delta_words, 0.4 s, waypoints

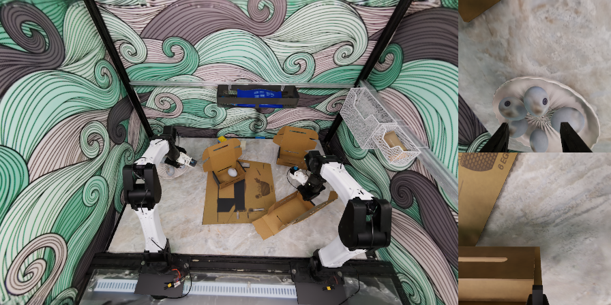R 338 772 395, 0 100 -4, 87 2 49, 6. L -264 778 611, 7 95 30, -37 31 -87, 51. Camera 882, -1 76 65, 100 1 0

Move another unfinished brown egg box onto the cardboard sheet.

R left 47 down 6 away 34 tipaway 1 ccw 17 tipleft 1 close 4 L left 20 down 17 away 24 tipnear 7 ccw 5 tipleft 3 open 7
